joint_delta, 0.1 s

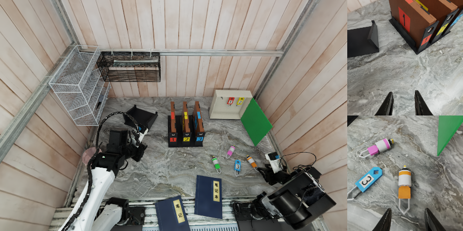R joints -63 69 24 -37 -47 -79, 186 -397 60, 69 25 -68, 34 -94 0, 46. L joints -9 53 44 -38 17 18, 263 213 193, 60 -40 -70, -56 -83 -1, 29. Camera -106 90 878, 62 -3 -78, -4 -100 1

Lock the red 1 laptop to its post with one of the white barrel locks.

R497493498494477491501 L500500500500500500499
